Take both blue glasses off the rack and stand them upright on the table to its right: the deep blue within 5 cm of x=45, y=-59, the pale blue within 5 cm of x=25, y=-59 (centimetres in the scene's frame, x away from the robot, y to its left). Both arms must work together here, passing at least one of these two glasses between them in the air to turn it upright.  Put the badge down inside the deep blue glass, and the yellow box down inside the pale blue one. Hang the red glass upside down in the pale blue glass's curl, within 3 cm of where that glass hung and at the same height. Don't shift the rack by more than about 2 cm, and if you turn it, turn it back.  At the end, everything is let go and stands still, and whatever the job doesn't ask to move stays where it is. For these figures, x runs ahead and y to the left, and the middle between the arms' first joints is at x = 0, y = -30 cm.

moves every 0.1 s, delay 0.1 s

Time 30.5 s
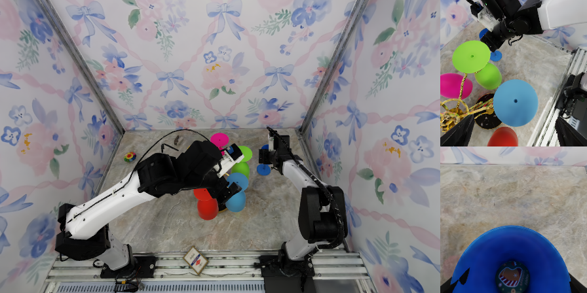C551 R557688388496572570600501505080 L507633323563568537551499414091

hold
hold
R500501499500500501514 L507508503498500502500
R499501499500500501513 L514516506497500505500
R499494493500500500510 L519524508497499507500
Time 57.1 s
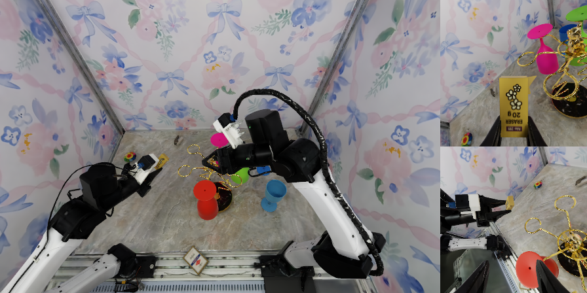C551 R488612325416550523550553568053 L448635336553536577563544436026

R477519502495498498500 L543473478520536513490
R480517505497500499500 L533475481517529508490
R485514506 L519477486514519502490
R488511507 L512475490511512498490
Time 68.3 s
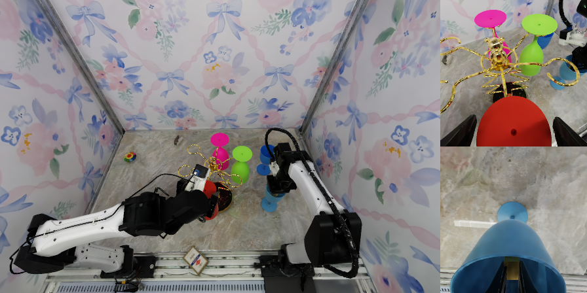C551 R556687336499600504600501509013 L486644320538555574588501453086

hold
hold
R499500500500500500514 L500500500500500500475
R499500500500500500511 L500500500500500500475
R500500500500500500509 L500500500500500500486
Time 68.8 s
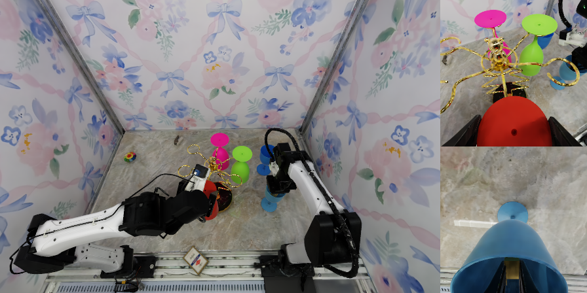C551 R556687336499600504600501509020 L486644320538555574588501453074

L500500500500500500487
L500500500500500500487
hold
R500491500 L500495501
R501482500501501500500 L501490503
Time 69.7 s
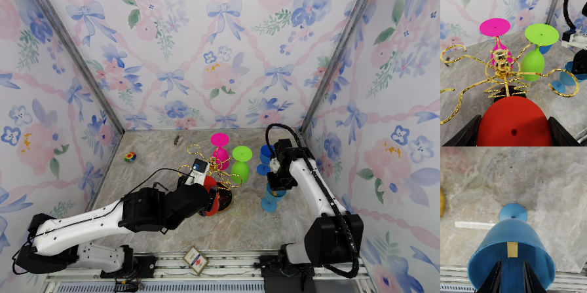C551 R556682338498600507600501509024 L486640323537554575590500456074

R502451492515501501511 L503498513499504501490
R504444489521502502511 L504496513499504500490
R510446485525506501540 L505494513500504499490
R516449485527510501540 L505493514500504498490
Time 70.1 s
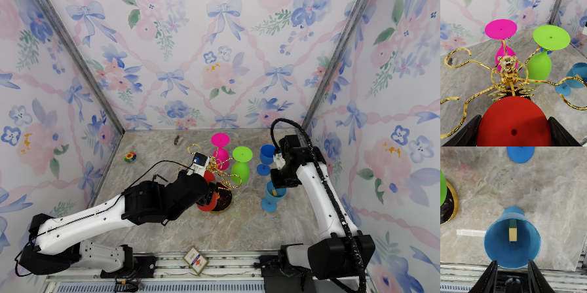C551 R556669336497598521600501509043 L485640328535556575590502456074

R519462489522512501540 L505494508500504498490
R518473493518513500522 L507495503500504498490
R512486499510509500510 L508496499500504498490
R507494503506506500500 L507496499500503498490
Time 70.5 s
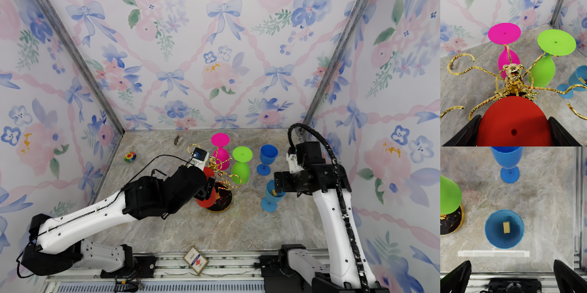C551 R560658330499591542600501500092 L485640331535557575590502456074

R505495505504504500500 L506496499500503498490
R504496505504503500500 L506496499500503498490
R504495505504503500500 L505496499501503498490
R504495505504503500500 L503497500
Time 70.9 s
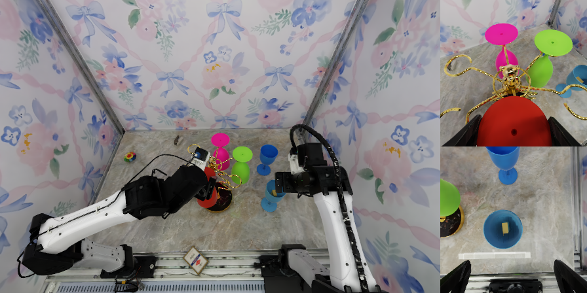C551 R561657330500590543600501498092 L486640331537557574589502454074

R503496504503502499500 L502498500
R502496502
R501497501
R500497500
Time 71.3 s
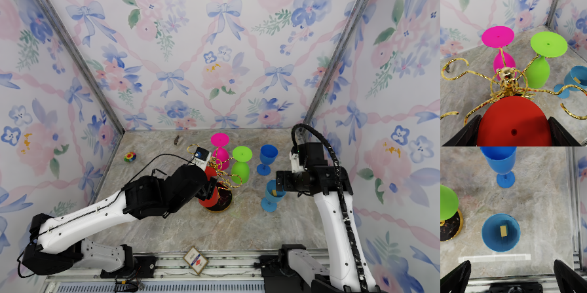C551 R562657331501590544600501496092 L487639331538556574588502453074

R500498500
hold
hold
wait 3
L494499501
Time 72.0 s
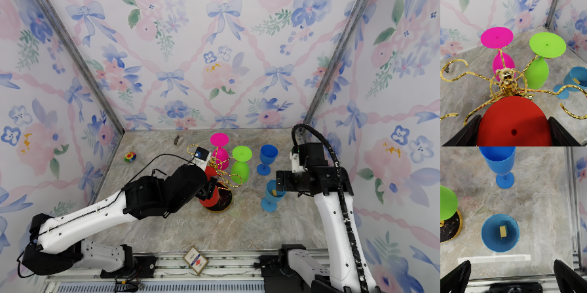C551 R562657331501589545600501496092 L487639331539555574588501453074

L490498502
L485497501
L481496500
L480497493
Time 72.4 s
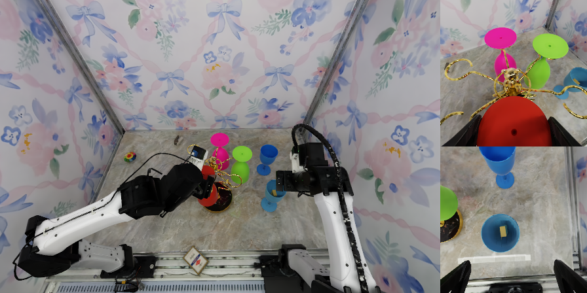C551 R562657331501589545600501496092 L485638332540555574588499453074

L480499488
L482502482499500504490
L483505478499499504490
L487506470498498505490
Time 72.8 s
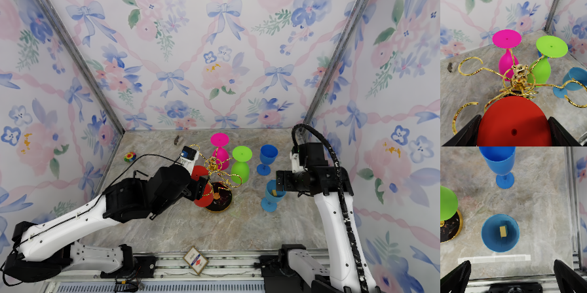C551 R562656331501589545600501496092 L480635328542553574588497452074

L488507466498496505490
L497506466497493505490
L505502468496490505490
L515500481497486505490
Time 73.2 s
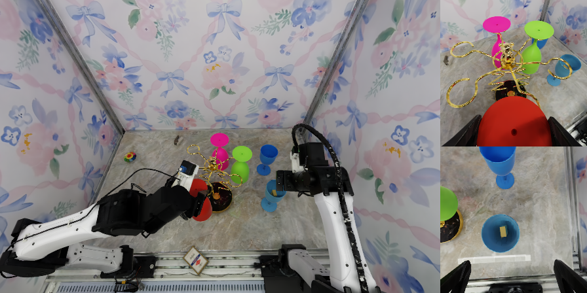C551 R562656331501589545600501496092 L481636316543556571587497450074

L521504491497484506490
L521507504498484507490
L521505511498486507490
L518503520499488506490
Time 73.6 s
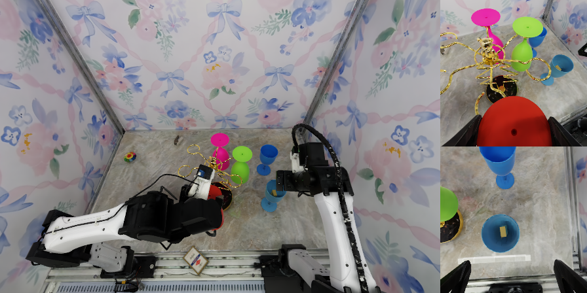C551 R562656331501589545600501496092 L492636312535561571591495459074

L517504526499490507490
L508507534500492507490
L503509537500495507490
L496509533500498507490
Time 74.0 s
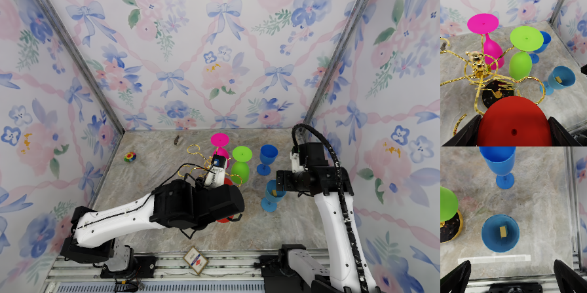C551 R562656331501589545600501496092 L499636320528563573595495468074

L497506530500500506490
L500508526500501506490
L503510525500502506490
L509511519500502506490
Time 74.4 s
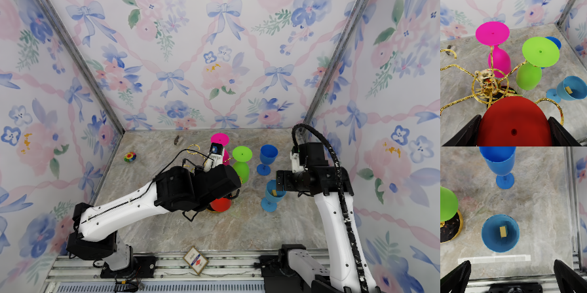C551 R562656331501589545600501496092 L498636330525563573596495471074

L514512514500502506490
L517512507500502506490
L517508504500501504490
L510505502501500504490
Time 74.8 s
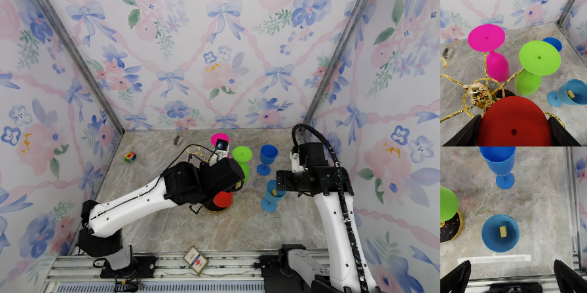C551 R562656331501589545600501496092 L501638334525564573595497470074

L505503501501500503490
L501504501500500504490
L500504501500499504490
L500504501500500504490
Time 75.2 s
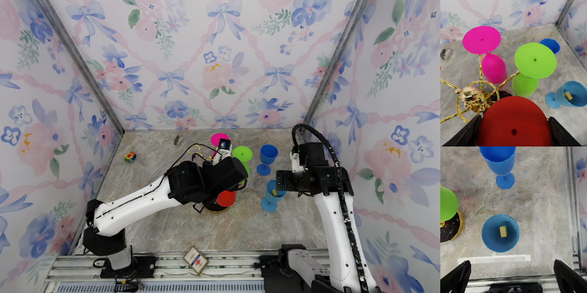C551 R562656331501589545600501496092 L503638335526563573595496469074

L500506500500500505490
L499508501500500505490
L499506500500500504490
L498502501501499503490
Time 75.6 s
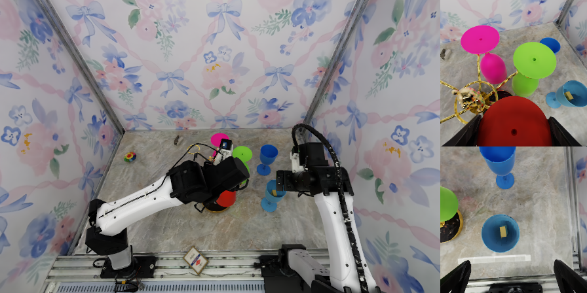C551 R562656331501589545600501496092 L504639335525564573595498469074

L497499500
L498498501
L498499501
hold
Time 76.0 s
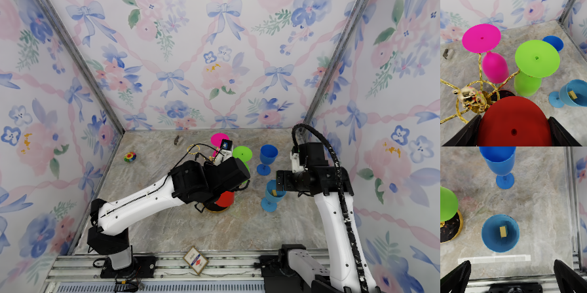C551 R562656331501589545600501496092 L503640335523564573595500470074

hold
hold
hold
hold
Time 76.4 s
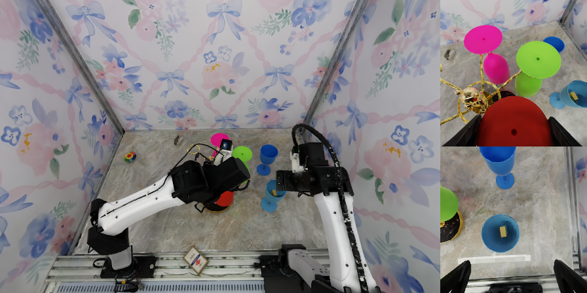C551 R562656331501589545600501496092 L503639336522564574595501470074

L503500499
L506500498
L510500497501500499490
L512501497502500499490
L512503495503500499490
L513502495504500498490
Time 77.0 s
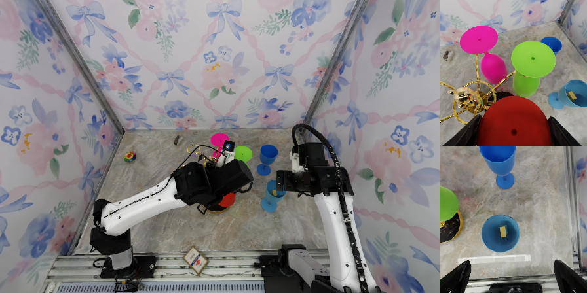C551 R562656331501589545600501496092 L505640334523563574595502469074

L513502493504499497490
L512504492504499498490
L511507492504498498490
L510509492504498498490
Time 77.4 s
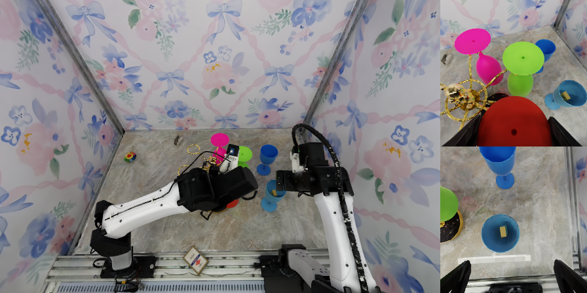C551 R562656331501589545600501496092 L508639332525559577595502468074

L509511493503498498490
L509509493503498498490
L508508495503498497490
L507509496502498497490
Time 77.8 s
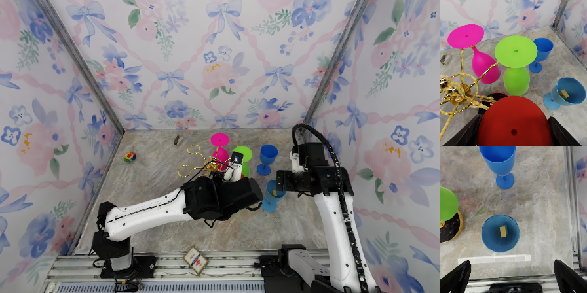C551 R562656331501589545600501496092 L511642329524557578595503468074

L505509498
L502503500
L502500500500499497490
hold
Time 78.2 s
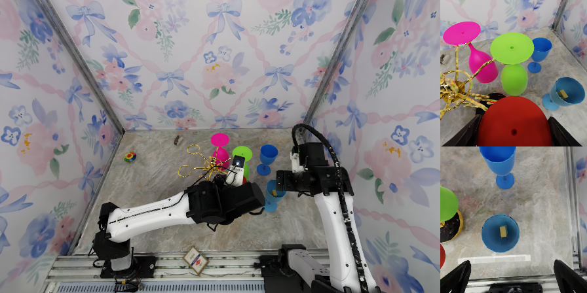C551 R562656331501589545600501496092 L512644328524556579595503469074

hold
hold
hold
hold
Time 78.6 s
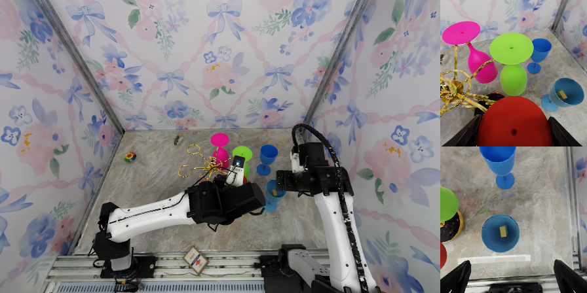C551 R562656331501589545600501496092 L512644328524555580595502470074

L499500499500500500514
L499501499500500500514
L499500499500500500511
hold
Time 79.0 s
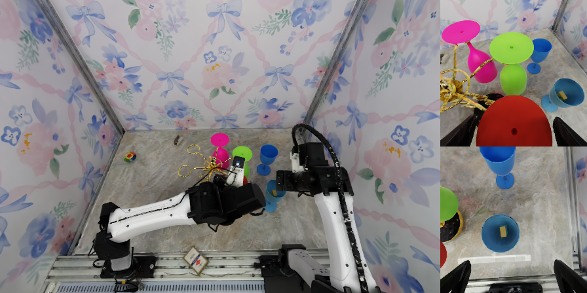C551 R562656331501589545600501496092 L512645328524555580595502470086

L499497500
L499497500
L499489500500500497500
L499481500501500495500
L497469493501502491500
L495457486502504488500
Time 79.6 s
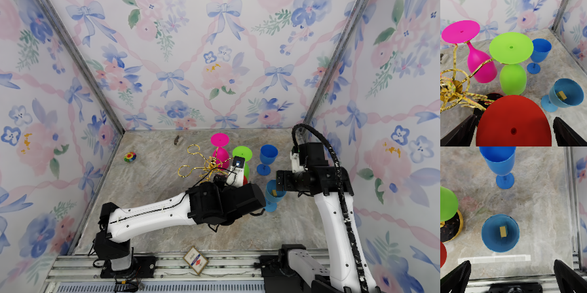C551 R562656331501589545600501496092 L513644328525555580595500470087

L492451476502506487500
L491448472502507486500
L491457475501507488500
L492468480501505491500
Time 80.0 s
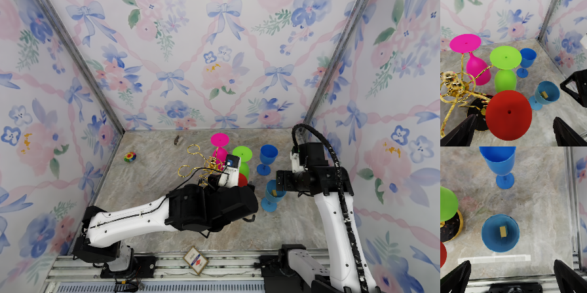C551 R562656331501589545600501496092 L511631320537549579592489464087

L495482490500503495500
L499492496
L501497500
L501498500
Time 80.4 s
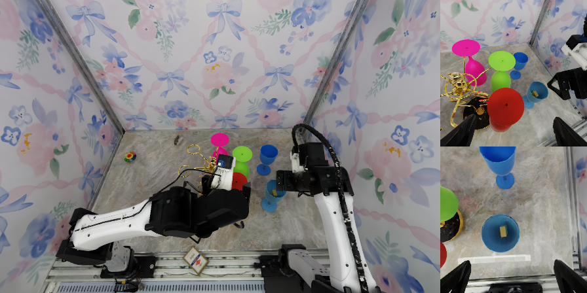C551 R562656331501589545600501496092 L509625316542547578590484460087

L501498500
L501498500
L501498500
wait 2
L501502500
L501503500
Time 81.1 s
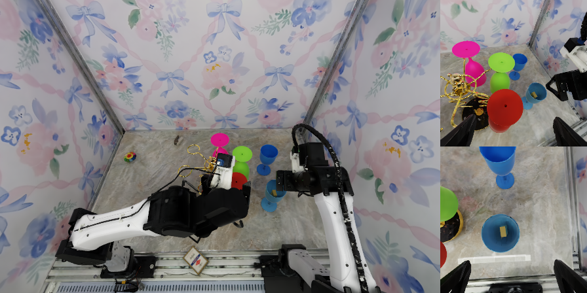C551 R562656331501589545600501496092 L509624316543546578590483460087

L502503500
L502503500
L502503500
L502503500
L502502500
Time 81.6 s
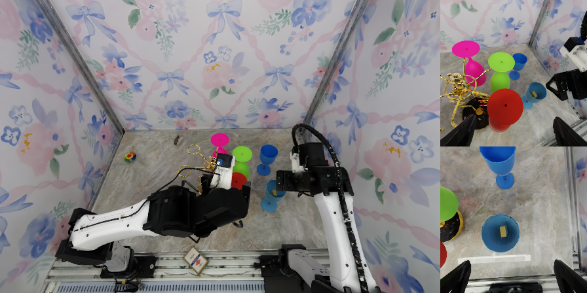C551 R562656331501589545600501496092 L509624316543546578590483460087

L502502500
L501502500
hold
hold
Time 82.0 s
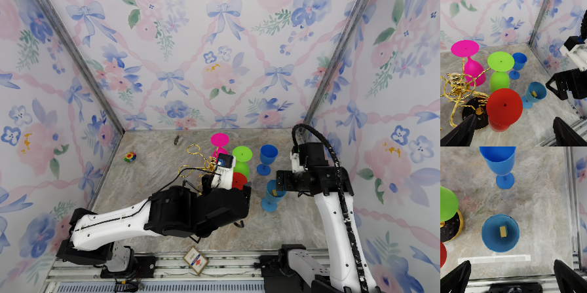C551 R562656331501589545600501496092 L509624316543547577590483460087

hold
hold
hold
hold
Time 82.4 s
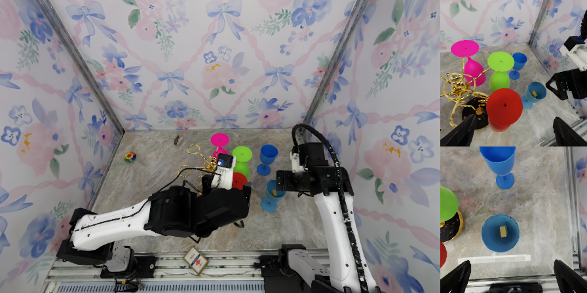C551 R562656331501589545600501496092 L509624316543547577590483460087

done
